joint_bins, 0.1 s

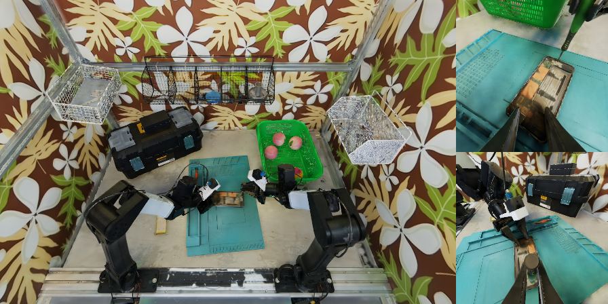R joints 8 97 36 21 -61 -35, 318 -109 102, 24 92 -30, 97 -26 -2, 12. L joints -35 107 39 29 20 15, 314 16 23, 40 -70 -59, -87 -50 1, 39. Camera -124 -43 886, 63 0 -78, 0 -100 0

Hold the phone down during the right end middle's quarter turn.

132 123 118 146 145 144 0 128 128 128 127 128 128 108
